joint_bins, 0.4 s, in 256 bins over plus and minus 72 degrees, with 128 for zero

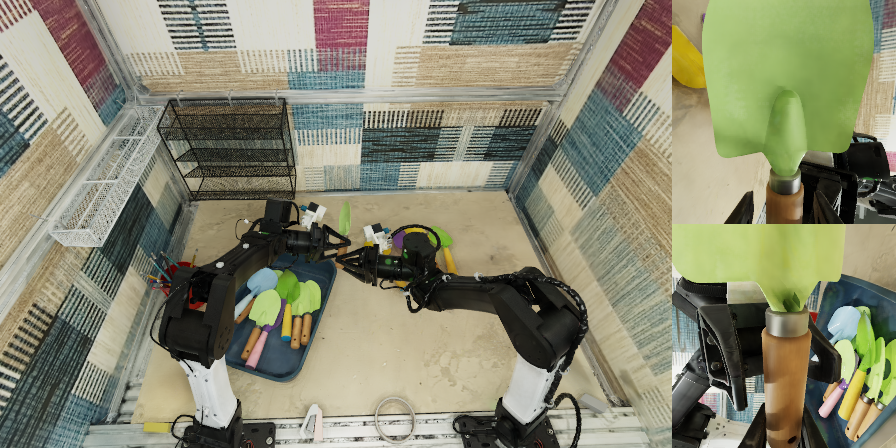R joints 32 104 51 46 -45 78, 344 45 180, 23 97 -9, 8 -12 -99, 22. L joints -15 107 74 -9 67 -41, 387 42 184, 4 -96 -27, -14 -27 95, 43. Camera -116 64 876, 64 -1 -77, -3 -100 -1

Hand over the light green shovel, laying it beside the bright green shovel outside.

115 114 127 91 119 108 0 135 125 136 92 127 153 120
